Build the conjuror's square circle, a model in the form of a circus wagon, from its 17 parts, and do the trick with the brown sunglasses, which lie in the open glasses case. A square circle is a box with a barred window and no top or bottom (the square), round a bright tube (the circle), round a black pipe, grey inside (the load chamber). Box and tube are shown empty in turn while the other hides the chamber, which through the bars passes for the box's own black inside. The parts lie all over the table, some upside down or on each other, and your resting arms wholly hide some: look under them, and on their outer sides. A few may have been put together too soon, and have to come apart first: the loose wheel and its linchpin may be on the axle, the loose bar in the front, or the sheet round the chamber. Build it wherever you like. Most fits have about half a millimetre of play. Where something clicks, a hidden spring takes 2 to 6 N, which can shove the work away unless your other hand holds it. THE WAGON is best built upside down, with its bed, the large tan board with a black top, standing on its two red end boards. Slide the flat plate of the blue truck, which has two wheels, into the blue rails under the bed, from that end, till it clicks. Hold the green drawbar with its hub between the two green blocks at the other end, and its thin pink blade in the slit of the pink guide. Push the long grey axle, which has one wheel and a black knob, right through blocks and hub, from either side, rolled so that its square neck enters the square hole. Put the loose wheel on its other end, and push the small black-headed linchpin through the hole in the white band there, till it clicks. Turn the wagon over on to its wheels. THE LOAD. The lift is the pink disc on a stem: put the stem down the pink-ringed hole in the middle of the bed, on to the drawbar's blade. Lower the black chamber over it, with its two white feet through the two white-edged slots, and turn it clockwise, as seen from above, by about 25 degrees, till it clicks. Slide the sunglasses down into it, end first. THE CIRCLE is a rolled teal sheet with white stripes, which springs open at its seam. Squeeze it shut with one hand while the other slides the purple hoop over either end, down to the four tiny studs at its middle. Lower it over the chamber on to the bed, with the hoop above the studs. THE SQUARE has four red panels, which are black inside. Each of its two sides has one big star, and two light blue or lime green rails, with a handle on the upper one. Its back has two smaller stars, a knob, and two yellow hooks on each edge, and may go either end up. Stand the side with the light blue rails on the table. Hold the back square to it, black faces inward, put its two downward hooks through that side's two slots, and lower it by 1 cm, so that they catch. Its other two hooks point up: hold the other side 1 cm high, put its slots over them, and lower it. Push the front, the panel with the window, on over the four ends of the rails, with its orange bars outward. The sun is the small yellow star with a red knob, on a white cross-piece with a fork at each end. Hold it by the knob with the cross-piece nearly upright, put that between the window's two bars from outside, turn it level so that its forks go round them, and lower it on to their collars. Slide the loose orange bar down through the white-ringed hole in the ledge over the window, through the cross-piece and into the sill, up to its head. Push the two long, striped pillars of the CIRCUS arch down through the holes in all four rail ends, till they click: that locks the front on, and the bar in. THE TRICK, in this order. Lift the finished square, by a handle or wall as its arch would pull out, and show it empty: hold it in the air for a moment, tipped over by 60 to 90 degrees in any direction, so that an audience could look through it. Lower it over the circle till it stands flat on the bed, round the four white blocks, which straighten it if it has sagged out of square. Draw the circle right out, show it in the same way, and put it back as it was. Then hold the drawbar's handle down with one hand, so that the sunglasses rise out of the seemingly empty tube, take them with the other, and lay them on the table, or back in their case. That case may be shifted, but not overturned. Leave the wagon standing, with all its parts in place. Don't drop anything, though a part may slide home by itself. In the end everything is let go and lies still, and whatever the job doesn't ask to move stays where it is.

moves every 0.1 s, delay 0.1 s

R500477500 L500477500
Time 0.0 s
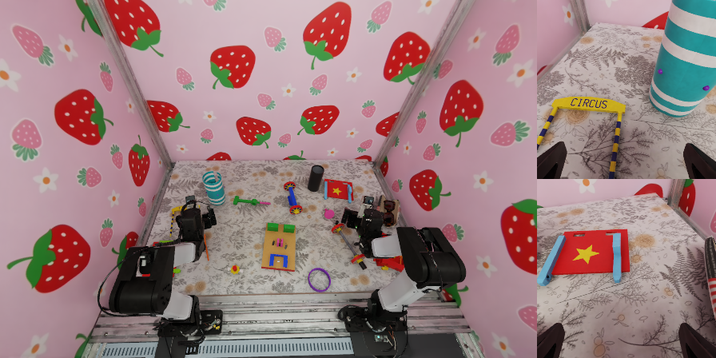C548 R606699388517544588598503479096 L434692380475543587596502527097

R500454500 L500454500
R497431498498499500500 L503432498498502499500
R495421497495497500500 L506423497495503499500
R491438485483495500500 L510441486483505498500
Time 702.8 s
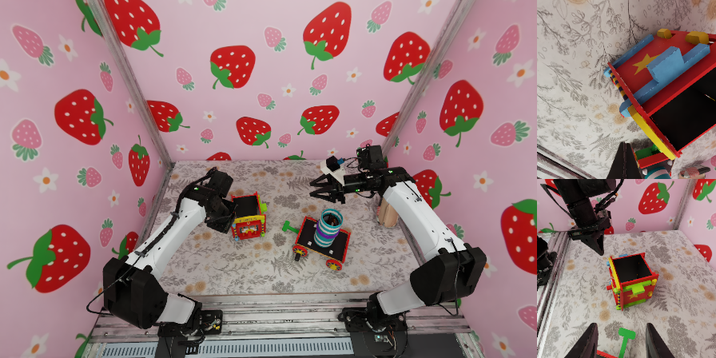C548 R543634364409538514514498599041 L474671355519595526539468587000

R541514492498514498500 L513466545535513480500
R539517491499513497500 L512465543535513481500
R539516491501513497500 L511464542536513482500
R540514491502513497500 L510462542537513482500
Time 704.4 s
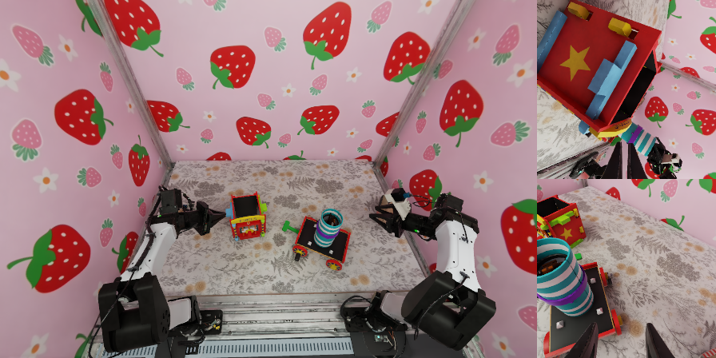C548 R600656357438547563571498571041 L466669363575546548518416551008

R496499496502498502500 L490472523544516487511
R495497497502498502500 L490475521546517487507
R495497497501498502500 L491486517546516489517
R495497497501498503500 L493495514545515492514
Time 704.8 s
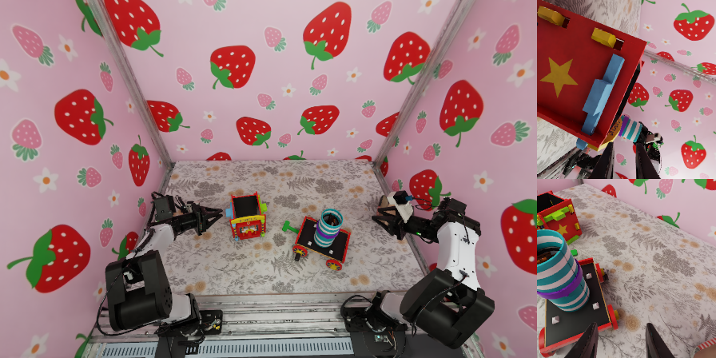C548 R600657356438546563570497571041 L463673366585523548504408538025

R495498497 L494497511542513494508
R497498498 L494503509538511498509
R498499499 L495508507535509500509
L496511504532508502500
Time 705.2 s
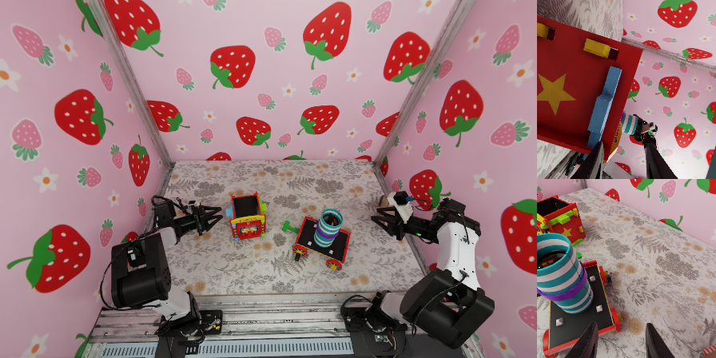C548 R599656356436545562569498572041 L462676368588512546498404529038

L497509502531506503500
L498504502530506505500
L499496502530505506500
L499490502529504507500
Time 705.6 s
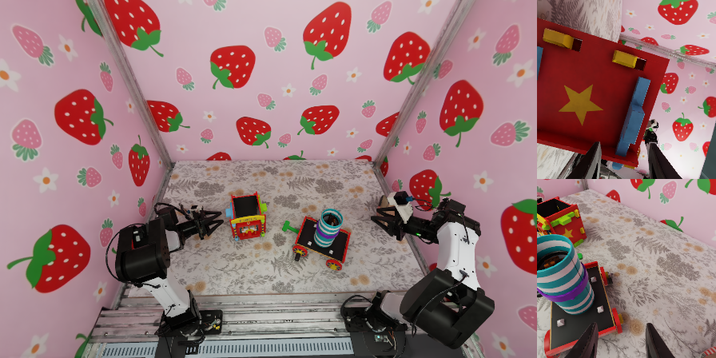C548 R598656356436544562569498572041 L461686368589506544494404527040

L500484502529503508500
L500482502528503509500
L500486501526503508500
L500486501524503508500
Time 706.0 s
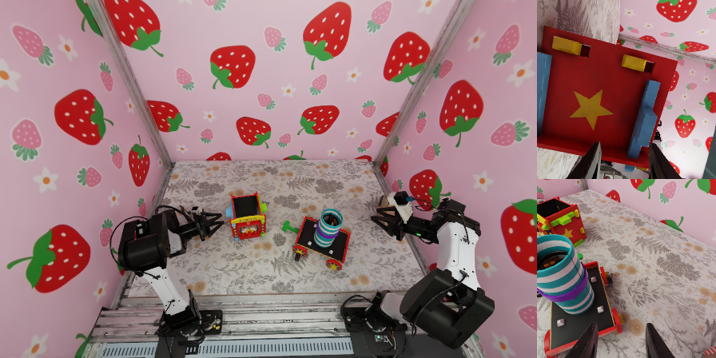C548 R598656356436544562569498572041 L461687369589505544494403522040

L500486501523503508500
L500483500523503507500
L500482501523503507500
L500482501523502507500
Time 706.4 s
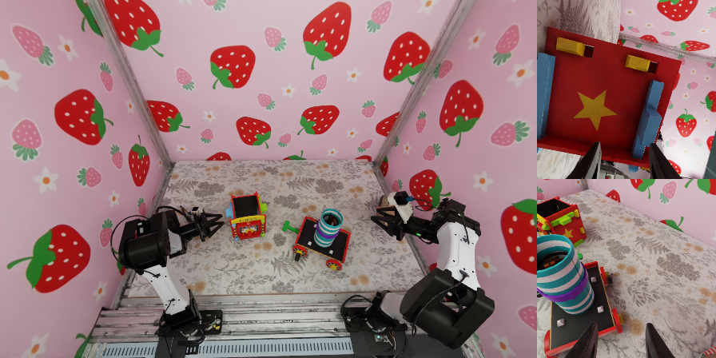C548 R598656356436544562569498572041 L461688369590505544494402521040

L500482501522502507500
L500483501521502507500
L500484502520502507500
L499486502518501506500
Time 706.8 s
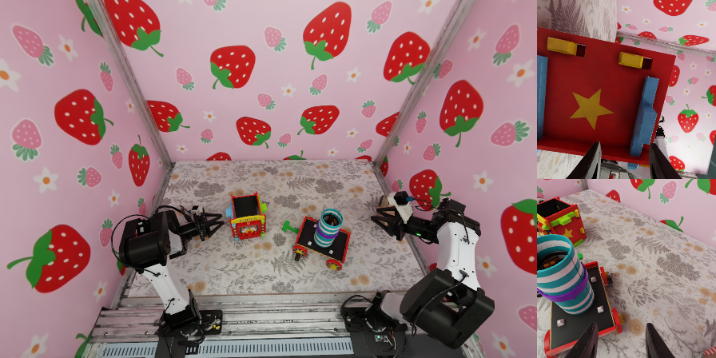C548 R598656356436544562569498572041 L461687368590503543495402517040

L499487503517500506500
L499488503515500506500
L499491503512499505500
L499493502510499504500
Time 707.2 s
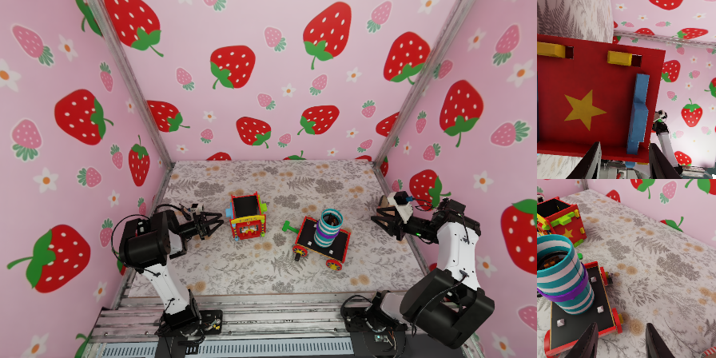C548 R598656356436544562569498572041 L461686368591502542498401510040

L499493503509499503500
L499494502507499503500
L499496501504499502500
L500499501
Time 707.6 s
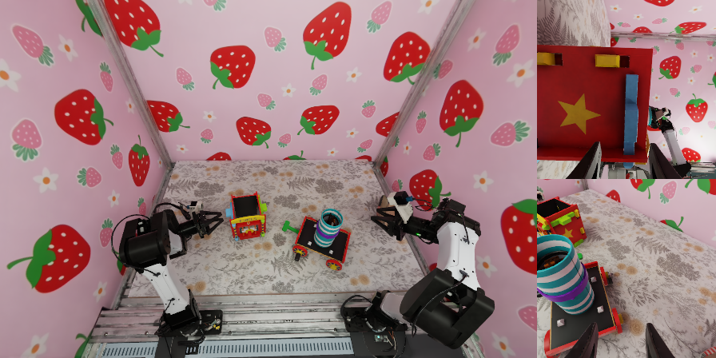C548 R598656356436544562569498572041 L461684369591502542501400502040

hold
hold
hold
hold
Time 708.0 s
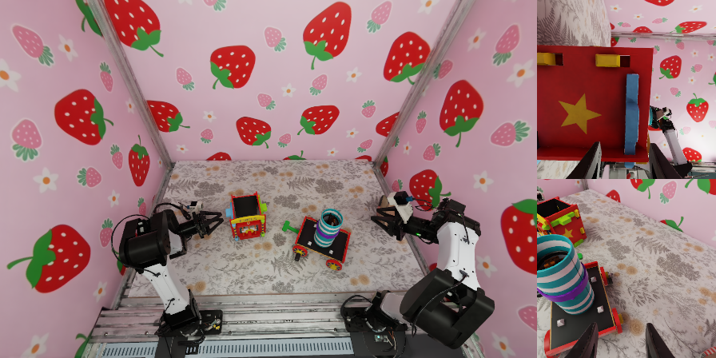C548 R598656356436544562569498572041 L461684368591502542501400502040

hold
hold
hold
hold
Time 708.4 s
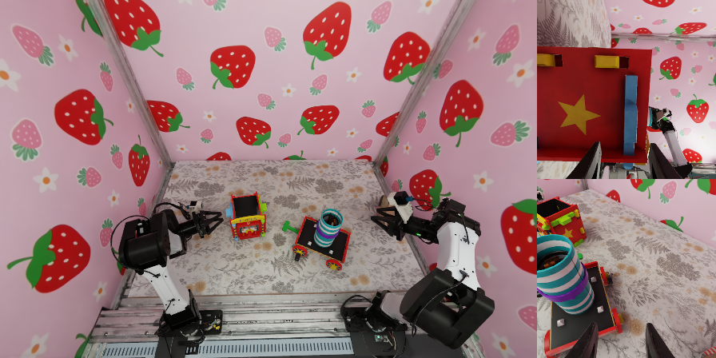C548 R598656356436544562569498572041 L461684369590502543501400502040

hold
L506499502
L512499505
L515498507501501500500
L515499508
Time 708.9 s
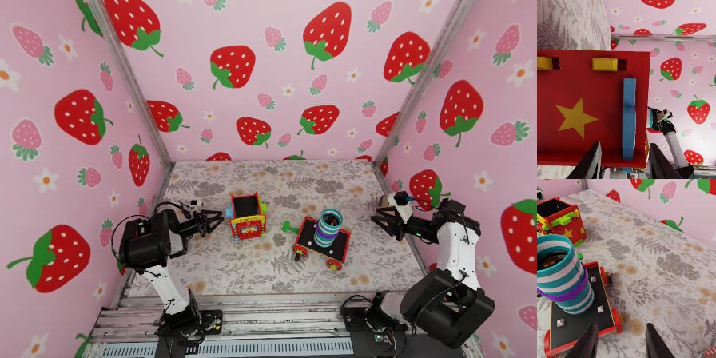C548 R598656356436544562569498572041 L463683370590502543502400501040

L510500508
L508502508
L507502508
L508502509
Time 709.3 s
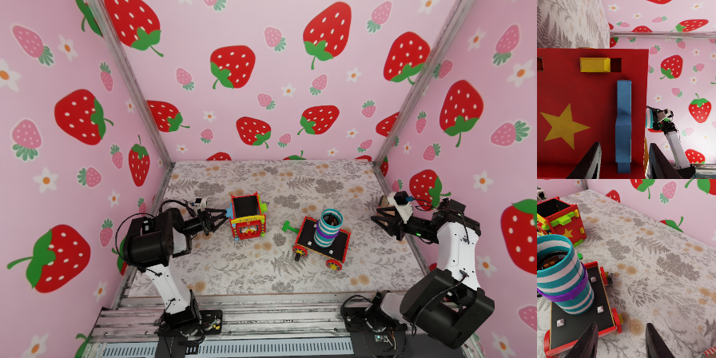C548 R598656356436544562569498572041 L466682371590502543502400501040

L508503509
L508503509
L505503507
L503503506
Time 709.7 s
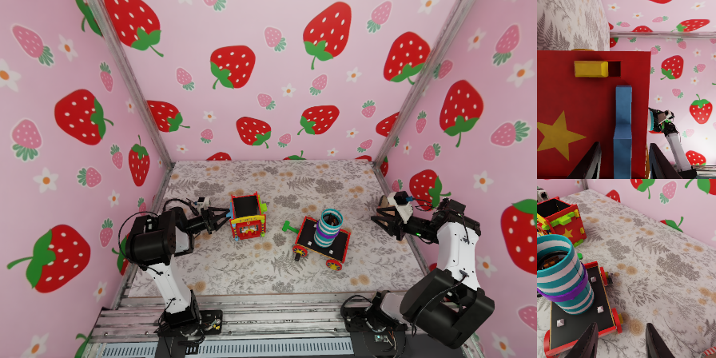C548 R598656356436544562569498572041 L469682372591502542502400501040

L501502505
L501502505
L501503504
L501503504
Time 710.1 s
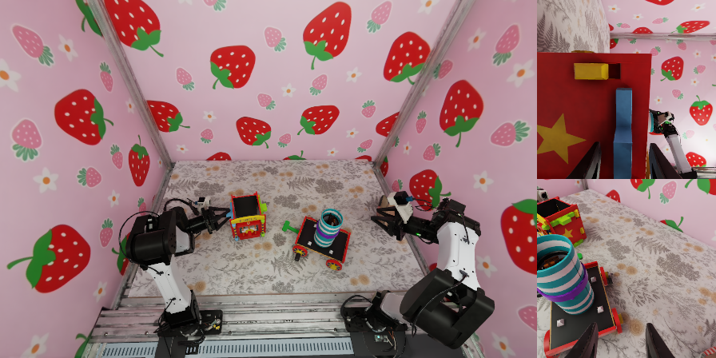C548 R598656356436544562569498572041 L469682372590502543502400501040

L501502503
L501501502
hold
hold
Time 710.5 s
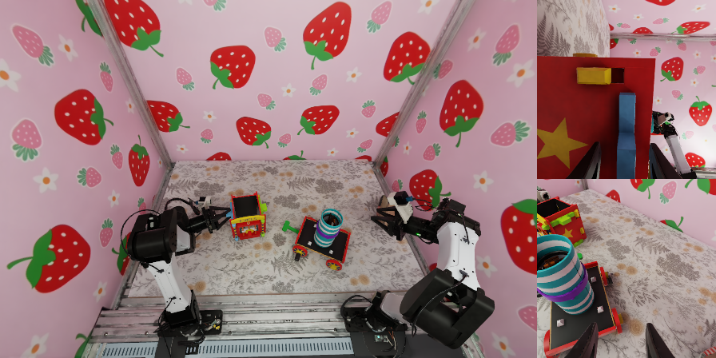C548 R598656356436544562569498572041 L470683373590502543502400501040

hold
hold
hold
L500500500500500499460
L500500500500500499460
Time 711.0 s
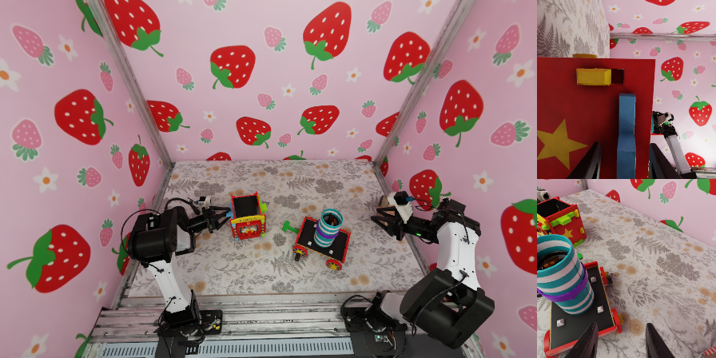C548 R598656356436544562569498572041 L470683373590502543501400501018

L500500500500500500483
L500501498499500500489
L500501498499500500489
L500501498499500500489
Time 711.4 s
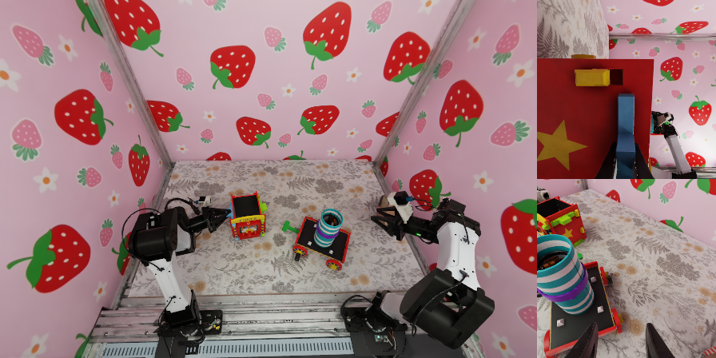C548 R598656356436544562569498572041 L469683374590501543501400500012

L501497498
L501494499498500500490
L501483499
L501473499
L500475499
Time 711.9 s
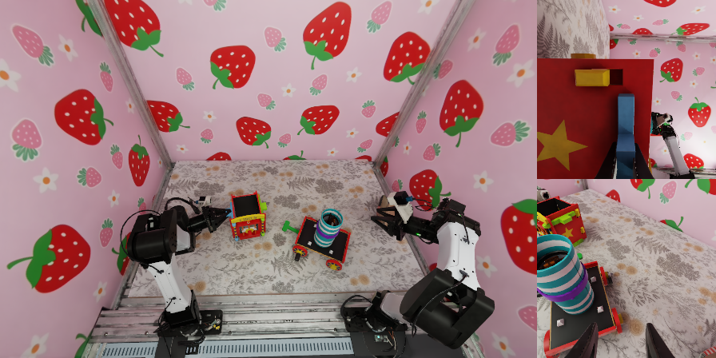C548 R598656356436544562569498572041 L470682374590503543501400504012

L500479499504501501490
L500483500506501501490
L500484501507501502490
L500482501509501502490
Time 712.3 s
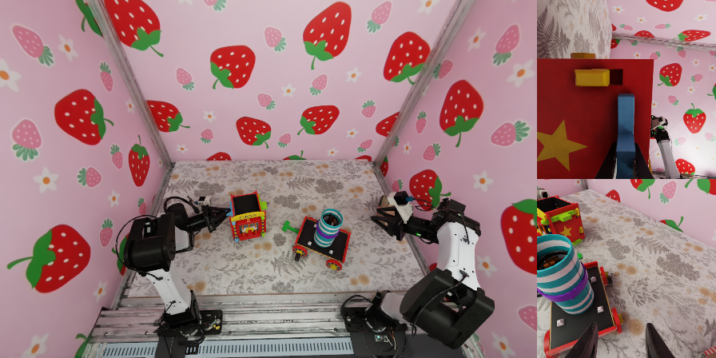C548 R598656356436544562569498572041 L470681373590504544499401511012

L501481501510501502490
L500483501509501502490
L500486501508501502490
L500489501507501501490
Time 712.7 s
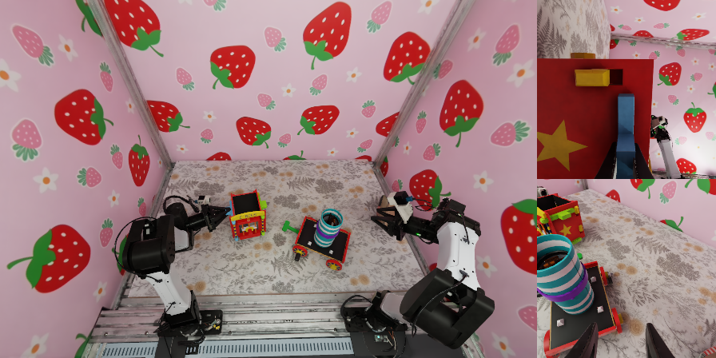C548 R598656356436544562569498572041 L470678373590504544501400507012

L500493500505501501490
L501498499
hold
hold
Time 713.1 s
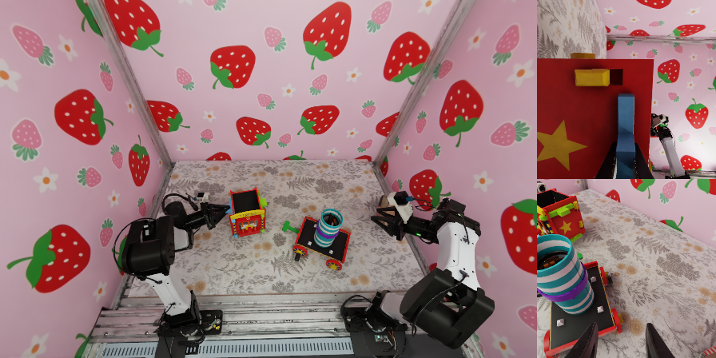C548 R598656356436544562569498572041 L469676374590503544502400502012

hold
hold
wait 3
L507492500501502507490
L515484500503504513490
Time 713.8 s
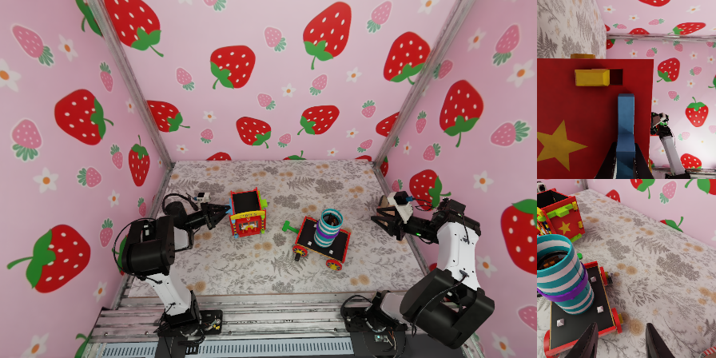C548 R598656356436544562569498572041 L470676373590503543502400502012

L521476498504505519490
L522479496503505522490
L520493493497504523490
L520501490493504524490
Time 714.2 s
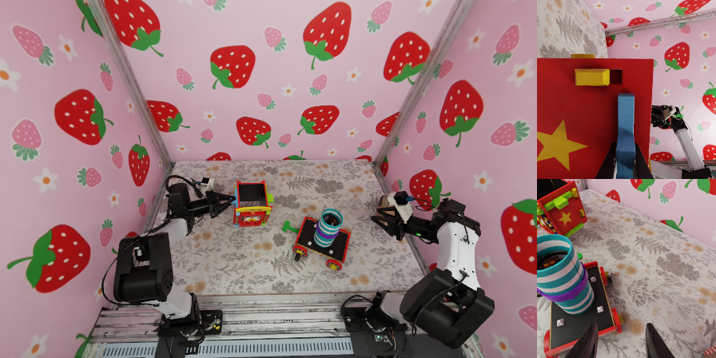C548 R598656356436544562569498572041 L477661376591515539521403486012

L521500487494505524490
L520496485497506524490
L519492485499507524490
L519490486501508524490
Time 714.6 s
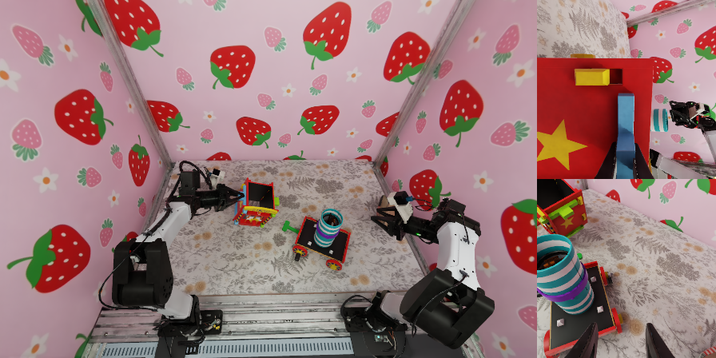C548 R598656356436544562569498572041 L485658375587534535541410486012

L518490487502508524490
L518494488501508523490
L517501489500507524490
L516507492499507524490
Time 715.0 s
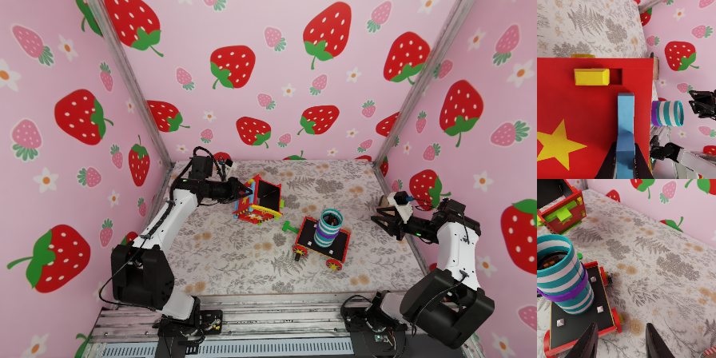C548 R598656356436544562569498572041 L493651373580551531559423475012

L515511493500506525490
L514511495501506525490
L513511496502506525490
L513511497502506525490
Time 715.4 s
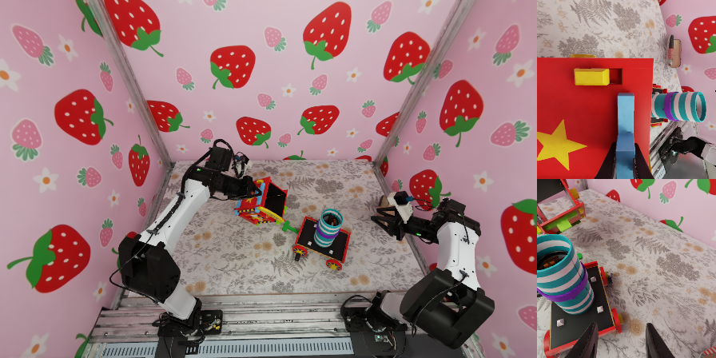C548 R598656356436544562569498572041 L501650372569567527572439468012

L505511498501504519490
L503512498501503519490
L501512498501503518490
L503510500502503518490
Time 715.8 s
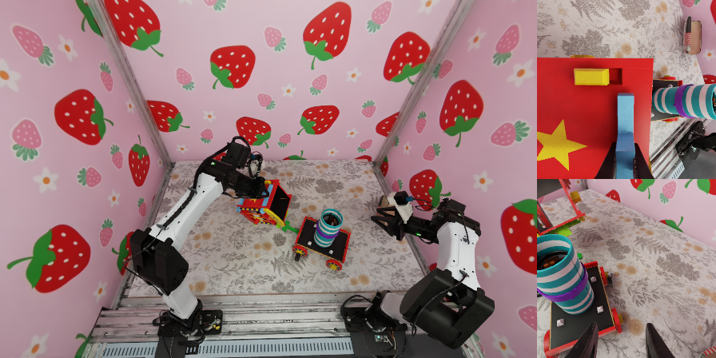C548 R598656356436544562569498572041 L506650370558577526579453461012

L501509501501503514490
L499509500501502513490
L498509500500501513490
L499509501501502513490
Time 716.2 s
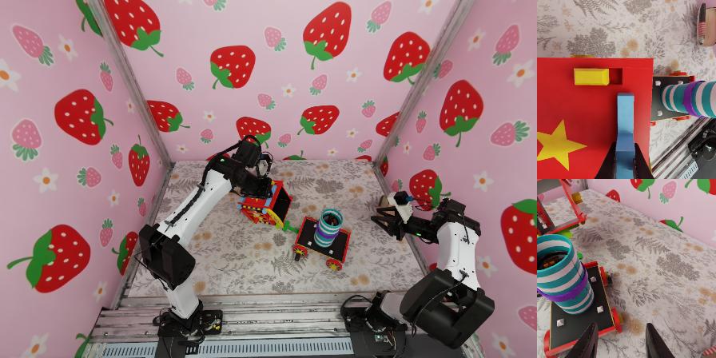C548 R598656356436544562569498572041 L509651370551582526582463457012

L502508500501503513490
L501509500501503514490
L497509501501501512490
L493509501500500510490
